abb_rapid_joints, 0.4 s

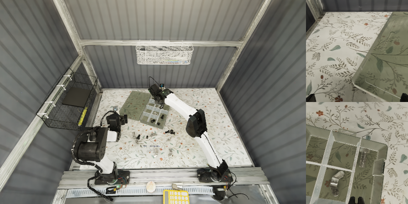R joints 39 142 138 -61 33 37, 500 -21 134, 61 -20 -77, -15 -98 14, 4. L joints -2 93 25 43 -13 0, 399 327 81, 89 19 -42, 16 -98 -9, 94. Camera -129 71 877, 63 -1 -77, -2 -100 0
T_ROB_R: MoveAbsJ [38.6,142.2,138.2,-61.0,33.0,37.1], vmax, fine, tool0;
T_ROB_R: g_MoveTo 3.6;
T_ROB_L: MoveAbsJ [-2.2,93.0,25.0,43.3,-12.8,-0.3], vmax, fine, tool0;
T_ROB_L: g_MoveTo 94.0;

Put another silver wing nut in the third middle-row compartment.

T_ROB_R: MoveAbsJ [40.3,148.2,146.3,-57.0,40.1,35.3], vmax, fine, tool0;
T_ROB_R: g_MoveTo 0.0;
